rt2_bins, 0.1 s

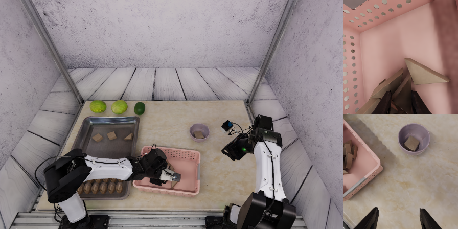R 266 -312 190, 43 37 -82, 64 -77 -1, 55. L 210 -46 35, 23 -54 -81, -89 22 -40, 24. Camera -166 -79 887, 67 2 -74, 1 -100 -2

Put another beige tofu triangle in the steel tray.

0 128 128 128 128 128 128 91 128 128 136 122 124 128 189
